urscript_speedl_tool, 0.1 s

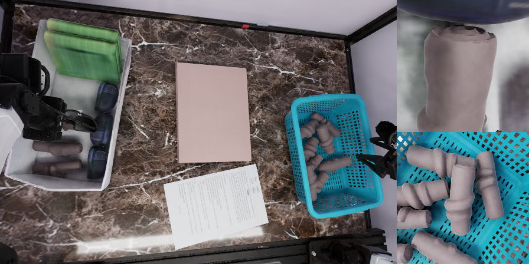R 612 544 43, -26 91 34, 74 -4 67, 66. L -227 672 106, 1 100 2, -10 2 -99, 43. Camera 702, 22 97 14, 98 -22 0

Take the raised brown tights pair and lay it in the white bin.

speedl(in_tool([0.000, 0.000, 0.000, -0.01, -0.02, -0.02]), a=5) # right
rq_move(79) # right
speedl(in_tool([0.001, -0.003, 0.004, 0.03, 0.00, -0.03]), a=5) # left
rq_move(255) # left
